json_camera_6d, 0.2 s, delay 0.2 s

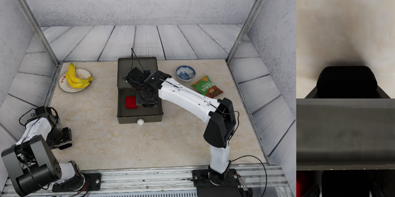R -1 4 838, -3 17 99, 100 -7 5, 66. L -404 216 867, -3 51 86, 93 -31 22, 60. Camera 867, 2 -57 -82
{"right": {"position": [-0.001, 0.004, 0.838], "rotation": [-0.074, -0.984, 0.165, 0.997, -0.067, 0.047], "gripper": 0.066}, "left": {"position": [-0.404, 0.216, 0.867], "rotation": [-0.377, -0.801, 0.465, 0.926, -0.307, 0.221], "gripper": 0.060}}

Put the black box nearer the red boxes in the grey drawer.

{"right": {"position": [0.001, -0.017, 0.803], "rotation": [-0.051, -0.991, 0.126, 0.995, -0.040, 0.088], "gripper": 0.065}, "left": {"position": [-0.371, 0.162, 0.813], "rotation": [-0.347, -0.829, 0.439, 0.938, -0.295, 0.184], "gripper": 0.047}}
